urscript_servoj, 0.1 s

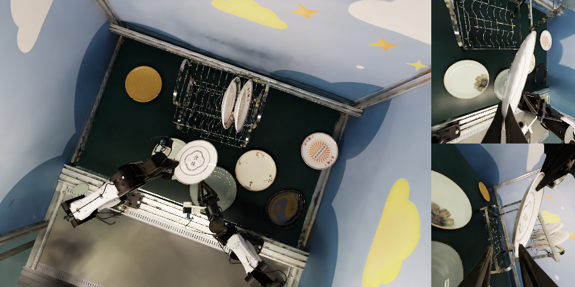R joints 66 61 9 51 23 -70, 194 -42 194, 74 67 -4, 25 -22 94, 42. L joints -39 80 92 -69 7 -43, 242 79 298, 34 -42 -84, -6 -90 43, 5. Camera 292 -72 1457, 7 3 -100, 34 -94 0
servoj([1.1533, 1.0684, 0.1499, 0.8857, 0.3985, -1.2278]) # right
rq_move(143) # right
servoj([-0.6886, 1.3936, 1.6067, -1.2122, 0.1151, -0.7420]) # left
rq_move(240) # left

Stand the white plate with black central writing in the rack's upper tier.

servoj([1.1449, 1.1265, 0.1953, 0.9404, 0.3791, -1.2415]) # right
rq_move(142) # right
rq_move(255) # left
